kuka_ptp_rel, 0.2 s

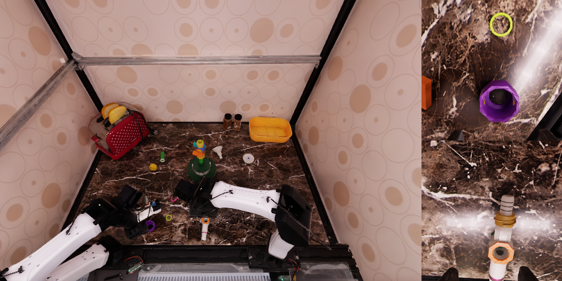R joints 71 94 70 -60 7 65, 149 -28 99, 15 5 -99, -1 -100 -6, 49. L joints -33 46 31 -62 6 28, 112 211 70, 14 -23 -96, -87 -49 -1, 59. Camera -131 -52 878, 64 -1 -77, -1 -100 1

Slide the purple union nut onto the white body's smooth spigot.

R: PTP_REL {A1 -0.47, A2 1.38, A3 1.14, A4 -1.67, A5 -2.11, A6 1.32}
R: GRIP(49.0)
L: GRIP(59.4)
